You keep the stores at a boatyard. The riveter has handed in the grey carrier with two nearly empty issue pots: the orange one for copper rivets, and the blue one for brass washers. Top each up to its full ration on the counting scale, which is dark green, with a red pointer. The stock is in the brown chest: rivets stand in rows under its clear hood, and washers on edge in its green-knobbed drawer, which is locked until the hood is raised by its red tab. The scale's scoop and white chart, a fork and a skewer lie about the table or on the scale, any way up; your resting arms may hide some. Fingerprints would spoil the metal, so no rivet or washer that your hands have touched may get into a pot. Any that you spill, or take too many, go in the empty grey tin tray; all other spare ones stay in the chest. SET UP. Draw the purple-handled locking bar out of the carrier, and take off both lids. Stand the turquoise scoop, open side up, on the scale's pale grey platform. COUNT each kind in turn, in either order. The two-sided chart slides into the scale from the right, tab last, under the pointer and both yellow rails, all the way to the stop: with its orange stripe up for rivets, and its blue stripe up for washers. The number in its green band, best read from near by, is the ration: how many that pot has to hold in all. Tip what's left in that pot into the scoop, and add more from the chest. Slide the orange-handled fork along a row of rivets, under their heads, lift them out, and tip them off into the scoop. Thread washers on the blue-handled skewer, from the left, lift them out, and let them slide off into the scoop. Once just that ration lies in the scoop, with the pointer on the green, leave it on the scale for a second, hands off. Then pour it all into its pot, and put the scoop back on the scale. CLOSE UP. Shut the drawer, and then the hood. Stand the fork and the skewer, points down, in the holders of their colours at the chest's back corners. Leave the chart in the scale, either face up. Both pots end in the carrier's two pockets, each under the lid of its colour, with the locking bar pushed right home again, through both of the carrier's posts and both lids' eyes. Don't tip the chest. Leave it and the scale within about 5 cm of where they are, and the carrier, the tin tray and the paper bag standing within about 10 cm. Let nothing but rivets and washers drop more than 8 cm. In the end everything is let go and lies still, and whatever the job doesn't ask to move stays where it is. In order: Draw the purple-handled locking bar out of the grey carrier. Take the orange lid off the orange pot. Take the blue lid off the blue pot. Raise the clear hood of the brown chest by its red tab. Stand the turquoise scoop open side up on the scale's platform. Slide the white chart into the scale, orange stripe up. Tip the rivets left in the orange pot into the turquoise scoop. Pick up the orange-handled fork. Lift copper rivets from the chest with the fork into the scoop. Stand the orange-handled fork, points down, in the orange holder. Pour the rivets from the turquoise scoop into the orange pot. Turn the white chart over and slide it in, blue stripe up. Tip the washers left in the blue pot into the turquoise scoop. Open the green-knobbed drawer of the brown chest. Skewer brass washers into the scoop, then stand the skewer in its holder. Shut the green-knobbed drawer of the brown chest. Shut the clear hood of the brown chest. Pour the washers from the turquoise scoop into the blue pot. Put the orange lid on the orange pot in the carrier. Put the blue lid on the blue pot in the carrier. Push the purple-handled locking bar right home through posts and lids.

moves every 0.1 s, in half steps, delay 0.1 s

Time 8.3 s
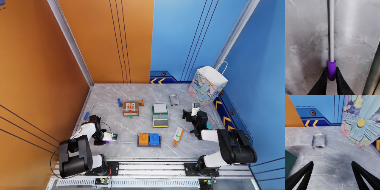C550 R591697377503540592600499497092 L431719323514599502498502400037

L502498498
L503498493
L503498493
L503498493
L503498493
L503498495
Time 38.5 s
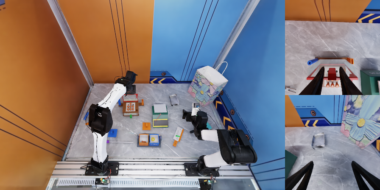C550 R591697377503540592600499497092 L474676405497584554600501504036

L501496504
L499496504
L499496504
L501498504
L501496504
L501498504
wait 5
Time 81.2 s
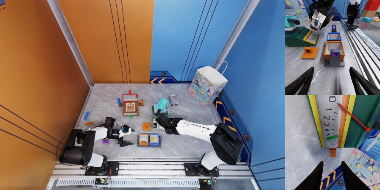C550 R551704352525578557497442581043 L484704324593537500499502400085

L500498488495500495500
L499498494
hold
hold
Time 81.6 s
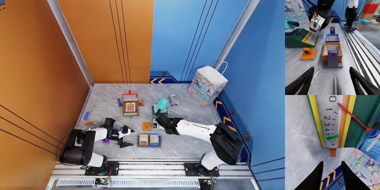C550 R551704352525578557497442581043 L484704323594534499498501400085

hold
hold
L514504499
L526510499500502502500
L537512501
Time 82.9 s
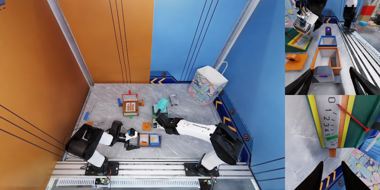C550 R551704352525578557497442581043 L495708319594533494494498400085

L515504524507490503500
L507502523507490503500
L504502520505492503500
L503504516505494503500
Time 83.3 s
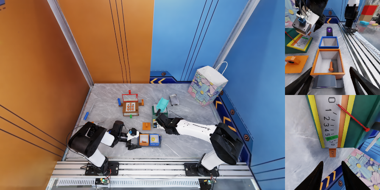C550 R551704352525578557497442581043 L497709320595532495496498400085

L503504514505494503500
L503504514505494503460
L502502510503496504460
L501502504500498502460
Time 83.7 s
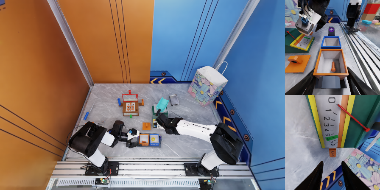C550 R551704352525578557497442581043 L497709322594533498498501400062

L500502500500500502460
L500502502500500502460
L500502502500500502460
hold
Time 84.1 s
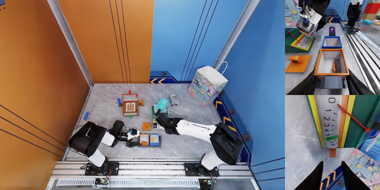C550 R551704352525578557497442581043 L497709322594533498498500400062

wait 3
R527490505502508500500 L502484500
R555478507506514499500 L502466500
R600462512512528500500 L502448500
R630450517516536501500 L502434502
R655460518518548496500 L504434501
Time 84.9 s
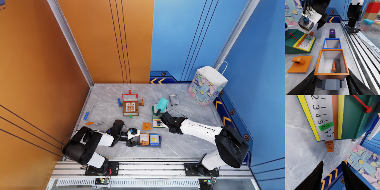C550 R563701353530577556510439578043 L498703322594535500500502400062

R665476518513554493500 L504436497
R667492509507556486500 L507438493495504497490
R668494503507556482500 L509436492495504497490
R652502506500554488500 L516434499496502499490
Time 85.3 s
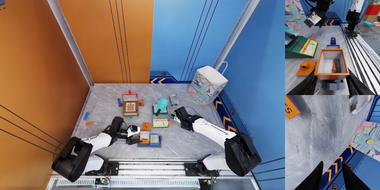C550 R587699355547574548530435570043 L498696323593536500499502400062

R640512515493552493500 L520434506498500500490
R597526527487540505500 L521432533504492507490
R557534540484528511500 L519432555509484515490
R519522533490514512500 L519422596522472526490
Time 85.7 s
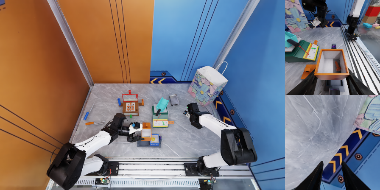C550 R610702355560575528549438561043 L501687325592539501500503400062

R502512520496504509500 L519418625529464535490
R497504507 L518430649537458542490
R497500505 L514450662540454547490
R497498505 L519464665545456550490
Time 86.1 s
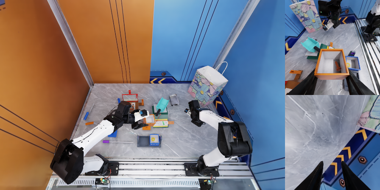C550 R611705358557578525554442561043 L507674344583551523515519403062

R499498504 L526464668549458553490
R501498504 L537464662555462550490
R501498504 L541464655559464547490
L534472626552472536490
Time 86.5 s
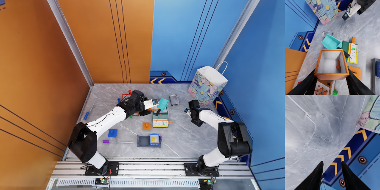C550 R610704359557579525554442561043 L514672368560563549523545413062

L523476604544476528490
L508470568533484514490
L504458548527490503490
L503452534521496494490
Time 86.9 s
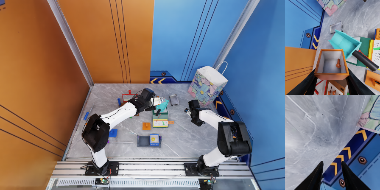C550 R610704359557579524554442561043 L518675379544565562520560423062

L508450529518498490490
L511452524516500489490
L511452524516500489490
L510458520514500489490
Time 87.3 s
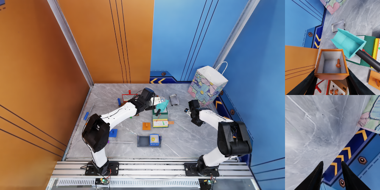C550 R610704359557579524554442561043 L518673381542563565520563425062

L505468515509500492490
L502482510505500495490
L499492504
hold
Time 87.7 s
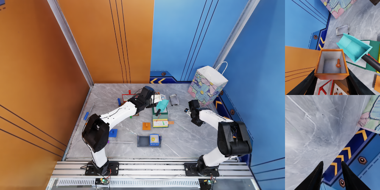C550 R610704359557579524554442561043 L519669383545558568523566429062

L500502498
L499504496
L497504496
L497504496
L497504496
L497504496
L497504496
L497504496
L499504496
L499504496
L499504496
L499504496
L500502498
hold
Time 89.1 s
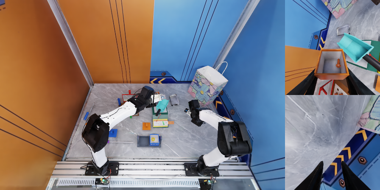C550 R610704359557579524554442561043 L519669384545558568523566429062

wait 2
L505502495510500518490
L511502492520500537490
L516506489532498557490
L524506487540498569490
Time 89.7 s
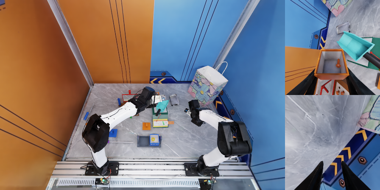C550 R610704359557579524554442561043 L519669383540558571516571432062

L524510495546496574490
L517518503546492576490
L514518507545490573490
L514510509544488567490
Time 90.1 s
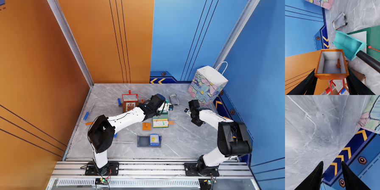C550 R610704359557579524554442561043 L525673377522554581482584449062

L515498511542488559490
L514490509542488555490
L516486507541490551490
L515484505539490549490
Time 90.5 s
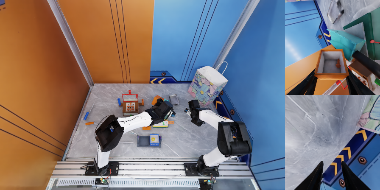C550 R610704359557579524554442561043 L527675377510545589460583462062

L517486505538490547490
L517490503536490546490
L511490504527490533490
L503492504518490521490
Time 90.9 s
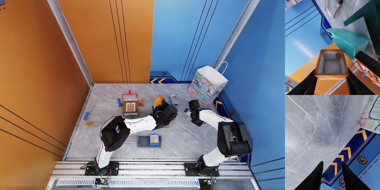C550 R610704359557579524554442561043 L531673376501530595440577476062

L497496505510490510490
L498502502507492507490
L498506502505492505490
L500506502505492503490
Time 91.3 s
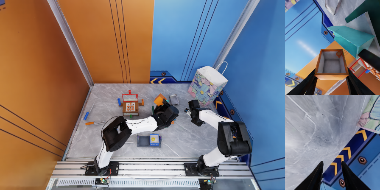C550 R610704359557579524554442561043 L531671376499527596438576478062

L500508502503494504490
L502506502
hold
L504494501
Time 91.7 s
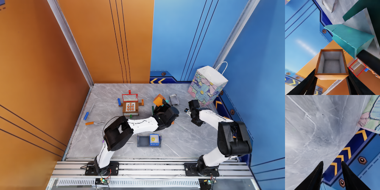C550 R610704359557579524554442561043 L530673377495526596437574477062

L504494499
hold
hold
hold
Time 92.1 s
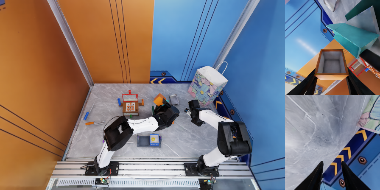C550 R610704359557579524554442561043 L531672377496525597438575478062

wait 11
R476494484495492507500 L489502506490500482490
R455488470490484512500 L480502512479500466490
R420478439483470526500 L473498516468502443490
R391468414477458535500 L462480522461500426490
R374472389468450545500 L459458520458500413490
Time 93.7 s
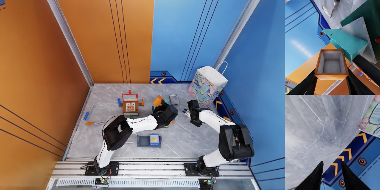C550 R604701356550582527552446566043 L529677378500536593448579469061

R366486370461446549500 L462454516455500407490
R364500360456444554500 L467460511451504408490
R361506357454442556500 L475466505451506408490
R360504361457442560500 L474468475446512413490
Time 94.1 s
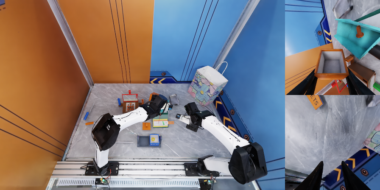C550 R583695343521593529541465584043 L521672384515552584484585450061

R356500364459442561500 L472466444441518418490
R356496364462444563500 L479470384436534425490
R356492362464444564500 L487472344435546429490
R355494366468446566500 L491484314433552430490
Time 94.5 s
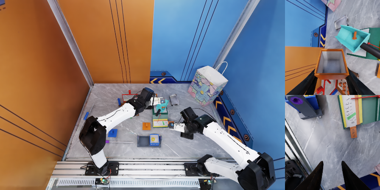C550 R561693327487598517520485597043 L514668377540562568511570429061

R354494372471446567500 L492492308433552430490
R355500388475448566500 L481508312429546431490
R356498404479450566500 L471518316425542433490
R379496428485460556500 L470526322429542431490
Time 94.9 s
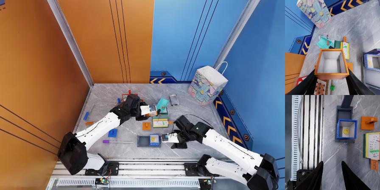C550 R538693308454589496489499599043 L507671348573561533513534407061

R401494446488468549500 L473528328434544428490
R436492466491482535500 L485532362454540434490
R463494477492490522500 L494530397471536445490
R480494482493494514500 L500520441489526457490
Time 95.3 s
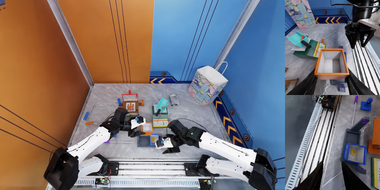C550 R528693303442580488478498597043 L501682328588547508508503400061

R490498482491496508500 L502514469502520469490
R494502479491496506500 L495516485506514478490
R496504478491496504500 L488526490507512484490
R498504482493496504500 L482534489505510487490
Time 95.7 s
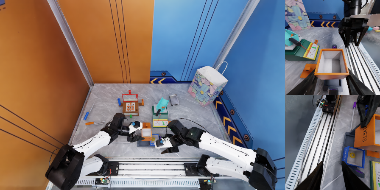C550 R526692303439578487477498597043 L501688324593538502503497400062

R500500488495498503500 L481538486506510489490
R499498494 L487538484508512488490
L493534483510512488490
L499518484510512488490
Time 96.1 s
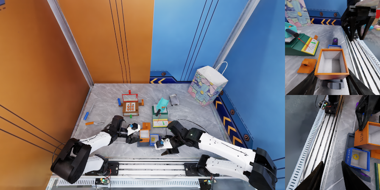C550 R526693301438577484476501597043 L498697324593537502503496400062

L499500486510510490490
L502486487510510490490
L499486486508510490490
L499488486506510491490
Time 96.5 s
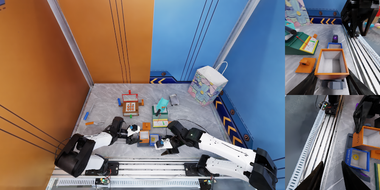C550 R526693301438577484476501597043 L498699324593537502503498400062

L499488484504510491490
L499492486502508491490
L500496488501506496490
L500496492
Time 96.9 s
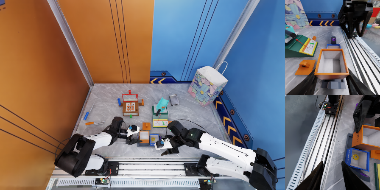C550 R526693301438577484476501597043 L498698323594533499499500400062

L499498496
hold
hold
hold
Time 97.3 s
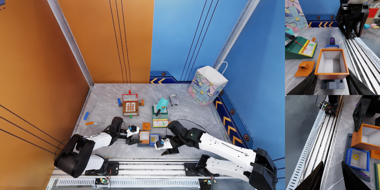C550 R526693301438577484476501597043 L498697322595532498498501400062

hold
hold
hold
hold
hold
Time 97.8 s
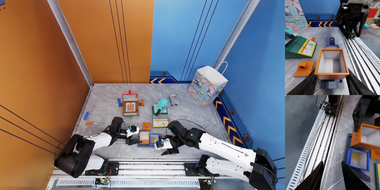C550 R526693301438577484476501597043 L498698322595533498498500400062

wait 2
L498514502
L498528502
L497538505
L499540506
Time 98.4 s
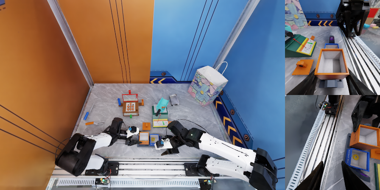C550 R526693301438577484476501597043 L497700322594533498498498400062

L502522508507502496490
L504506509509502496490
L504496509509502496490
L503494505507502496490
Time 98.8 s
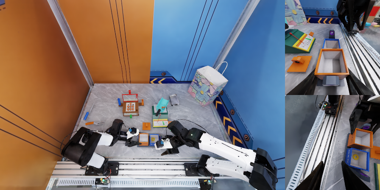C550 R526693301438577484476501597043 L497705322594534498498498400062

L503496504
L503498504
hold
hold
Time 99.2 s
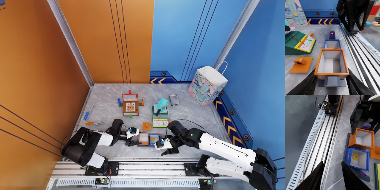C550 R526693301438577484476501597043 L497704322594533498498500400062

hold
hold
hold
hold
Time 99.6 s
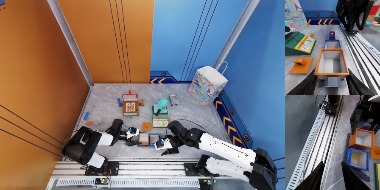C550 R526693301438577484476501597043 L497704322594533498498501400062

hold
hold
L500500500
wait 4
L500508500
L502518500
L502526498
L501530496
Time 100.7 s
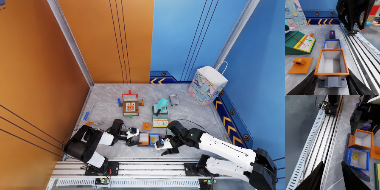C550 R526693301438577484476501597043 L497706322595532497497500400062

L500522498
L498520500499496504490
L498518500497494507490
L498518500496494509490
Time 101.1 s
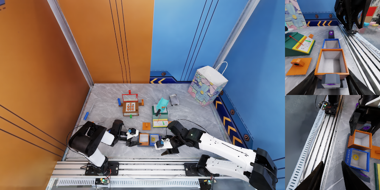C550 R526693301438577484476501597043 L497707322596529496495502400062

L498518500496494509490
L498518500496494509490
L498518500496494509490
L498518500496494509490
L498518500496494509490
L498516500495496507490
L494518499495496507490
L488518500496494509490
L494520499494496509490
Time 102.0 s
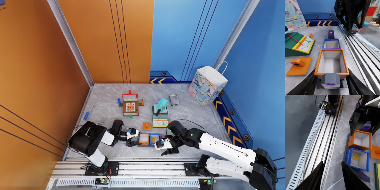C550 R526693301438577484476501597043 L497707322596529496495502400062

L502522498494496509490
L504516497497498505490
L502512500
L500508500
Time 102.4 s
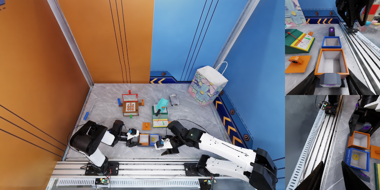C550 R526693301438577484476501597043 L497709322595532497497500400062

L498508500
L498508500
L498508500
L498508498
L498508498
L498508498499498504522
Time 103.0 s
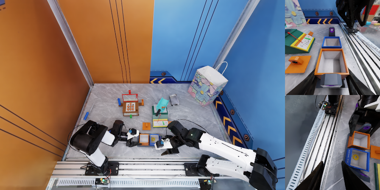C550 R526693301438577484476501597043 L497709322595532497497500400062

L498508500498498502522
L498506500498498502520
L499504496
hold
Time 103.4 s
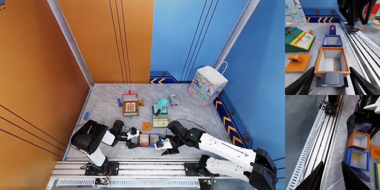C550 R526693301438577484476501597043 L497710323594533498498499400082

L502496498
L476486501
L448478504
L417466513504496507500
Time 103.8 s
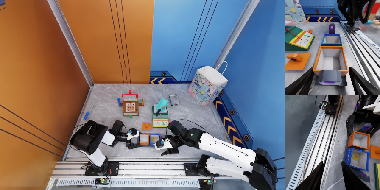C550 R526693301438577484476501597043 L495710323594534499499499400082

L403460513503498516500
L391462516503492536500
L378470514499486553500
L358474512496480572461
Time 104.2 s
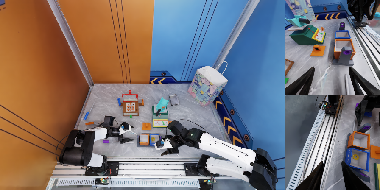C550 R526693301438577484476501597043 L480704332590543512508509401082

L347478508492478583461
L339492500484480591479
L331502499478478592500
L327506512474482595500
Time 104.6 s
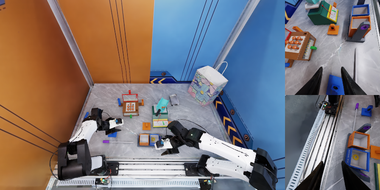C550 R526693301438577484476501597043 L456698341563573527518520404044

L324506525475484597500
L326508537469492600500
L325504541465500601500
L328510539460504594500
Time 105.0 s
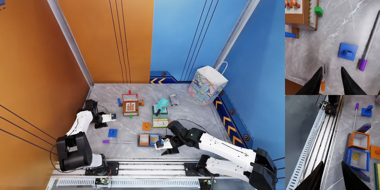C550 R526693301438577484476501597043 L431698349520595523516520403044

L333518534456508586500
L365522517460508567500
L391518508468506551500
L430502496478504533500
